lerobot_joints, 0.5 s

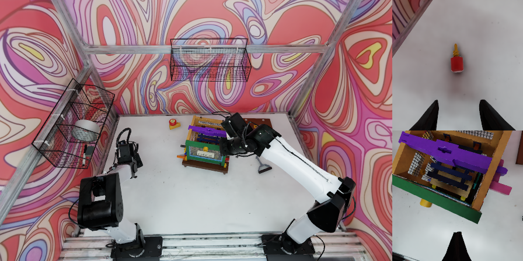R joints 42 94 96 -63 7 32, 312 -60 256, 46 23 -86, 16 -97 -17, 0. L joints 8 92 41 1 -11 -12, 374 393 56, 58 29 -76, 45 -89 -1, 48. Camera -119 63 905, 63 -1 -77, -2 -100 -1
{"right_j1.pos": 41.6, "right_j2.pos": 93.6, "right_j3.pos": 96.0, "right_j4.pos": -63.3, "right_j5.pos": 7.4, "right_j6.pos": 32.3, "right_grip.pos": 0, "left_j1.pos": 7.8, "left_j2.pos": 92.0, "left_j3.pos": 40.9, "left_j4.pos": 0.5, "left_j5.pos": -11.5, "left_j6.pos": -12.4, "left_grip.pos": 52}

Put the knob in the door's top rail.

{"right_j1.pos": 28.2, "right_j2.pos": 81.1, "right_j3.pos": 78.7, "right_j4.pos": -47.3, "right_j5.pos": -15.2, "right_j6.pos": 6.8, "right_grip.pos": 0, "left_j1.pos": 8.1, "left_j2.pos": 94.7, "left_j3.pos": 43.4, "left_j4.pos": 3.0, "left_j5.pos": -13.0, "left_j6.pos": -13.7, "left_grip.pos": 54}
